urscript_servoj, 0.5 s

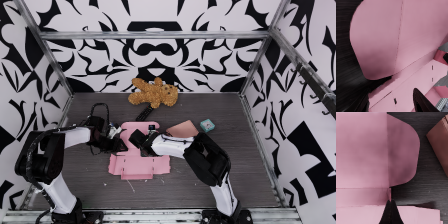R joints 54 117 79 -35 22 50, 311 9 43, 46 -1 -89, 0 -100 2, 1. L joints -7 103 54 -28 35 1, 317 170 33, 9 -59 -80, -22 -80 56, 62. Camera -120 -52 878, 63 -2 -78, -1 -100 1
servoj([0.9375, 2.0383, 1.3744, -0.6078, 0.3907, 0.8722]) # right
rq_move(253) # right
servoj([-0.1242, 1.8002, 0.9423, -0.4824, 0.6178, 0.0111]) # left
rq_move(87) # left

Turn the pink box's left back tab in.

servoj([0.9339, 2.0368, 1.3720, -0.6041, 0.3859, 0.8640]) # right
rq_move(255) # right
servoj([-0.2551, 1.7512, 0.9456, -0.4677, 0.4424, -0.1640]) # left
rq_move(111) # left
